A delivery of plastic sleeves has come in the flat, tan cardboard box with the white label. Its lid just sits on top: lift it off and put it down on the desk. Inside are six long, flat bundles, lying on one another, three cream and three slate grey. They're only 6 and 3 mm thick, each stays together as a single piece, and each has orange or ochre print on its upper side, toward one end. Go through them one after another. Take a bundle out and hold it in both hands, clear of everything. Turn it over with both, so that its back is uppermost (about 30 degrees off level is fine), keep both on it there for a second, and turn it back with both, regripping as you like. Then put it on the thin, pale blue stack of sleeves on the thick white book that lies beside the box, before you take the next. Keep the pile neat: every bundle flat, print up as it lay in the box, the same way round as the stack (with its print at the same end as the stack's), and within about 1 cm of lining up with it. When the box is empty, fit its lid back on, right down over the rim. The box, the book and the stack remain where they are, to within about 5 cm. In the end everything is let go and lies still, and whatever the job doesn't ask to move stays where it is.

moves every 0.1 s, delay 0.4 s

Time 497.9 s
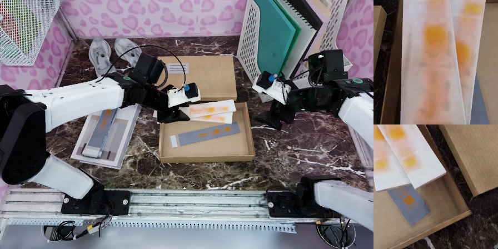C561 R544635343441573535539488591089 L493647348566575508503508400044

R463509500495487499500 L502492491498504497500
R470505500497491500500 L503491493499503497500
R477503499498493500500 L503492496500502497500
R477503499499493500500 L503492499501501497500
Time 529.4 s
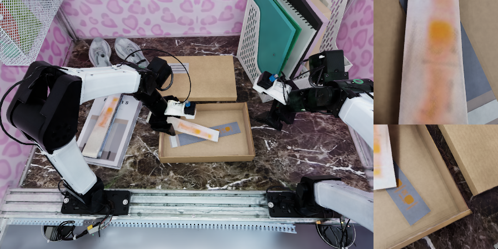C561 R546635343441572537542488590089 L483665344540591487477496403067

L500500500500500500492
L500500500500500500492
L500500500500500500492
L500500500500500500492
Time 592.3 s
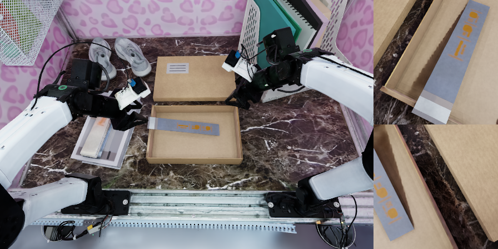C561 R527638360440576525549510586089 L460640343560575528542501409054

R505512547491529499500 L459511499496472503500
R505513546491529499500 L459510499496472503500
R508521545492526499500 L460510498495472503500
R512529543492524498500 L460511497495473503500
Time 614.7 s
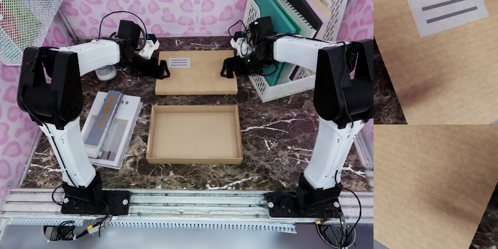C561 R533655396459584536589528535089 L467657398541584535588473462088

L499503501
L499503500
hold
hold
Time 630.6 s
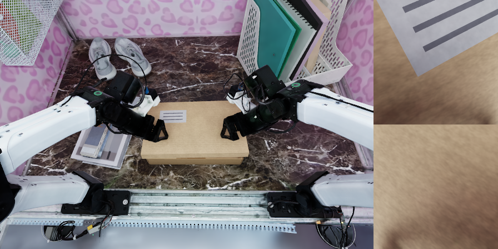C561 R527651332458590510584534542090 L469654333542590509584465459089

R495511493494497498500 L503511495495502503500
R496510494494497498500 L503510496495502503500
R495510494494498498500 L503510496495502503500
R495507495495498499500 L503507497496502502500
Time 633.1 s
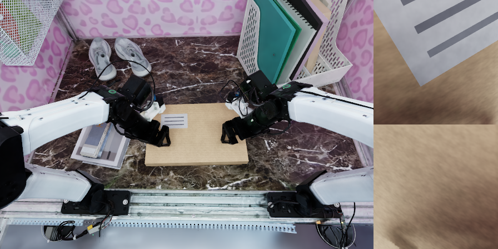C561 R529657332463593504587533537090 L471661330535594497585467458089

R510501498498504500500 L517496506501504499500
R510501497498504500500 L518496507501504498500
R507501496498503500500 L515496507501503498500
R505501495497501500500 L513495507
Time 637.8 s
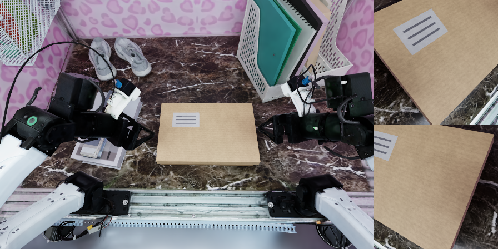C561 R549627324451576543587537534090 L465627324562573530570466437089

R522511504498509488500 L473523495492490515500
R520508505499508489500 L476521496494491514500
R517505505501507490500 L480517497496493512500
R514503504501505492500 L484513499497494509500
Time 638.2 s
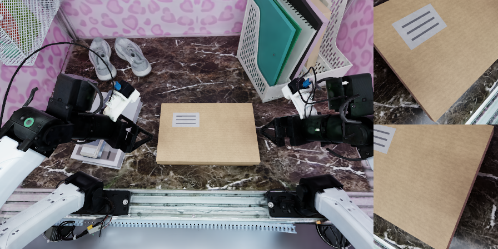C561 R550628322452578540587536532090 L464628323560575528571466438089

R510502504501504494500 L489509500498496506500
R507501503501503496500 L493506501499497504500
R504501502 L496503501
R501500501 L499501501
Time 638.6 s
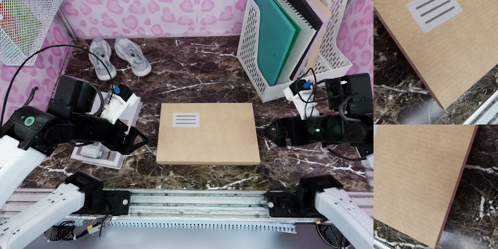C561 R553630322459582541591531528090 L460632322552581527576470443089

R500500501
hold
L502499501
R498499500 L502499501
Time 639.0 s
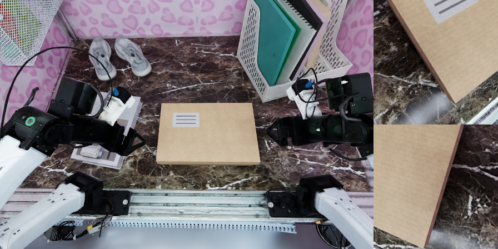C561 R555631323464583542593527526090 L458634322548583528579473445089

L502499501
L502499501
L501498501
L501498501
L501498501
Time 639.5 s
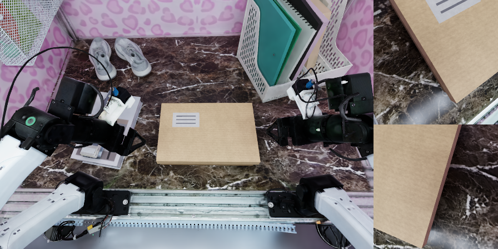C561 R555631323464583542593527525090 L458634322548583528579473445089

L501498501
L501498501
L501498500
hold
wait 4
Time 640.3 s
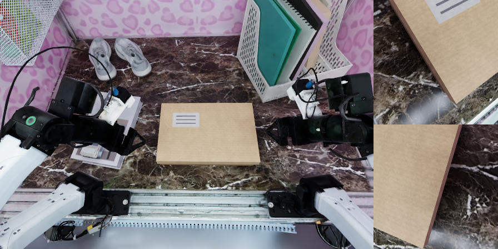C561 R555631323464583542593528525090 L458634322548583528579472445089

hold
hold
hold
hold
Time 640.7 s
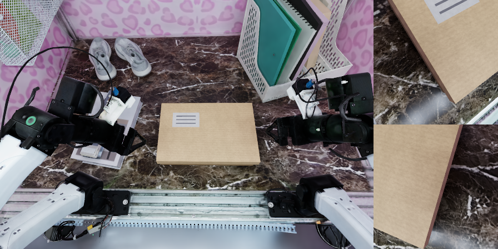C561 R555630323464583542593528525090 L458634322548583527579472445089

done
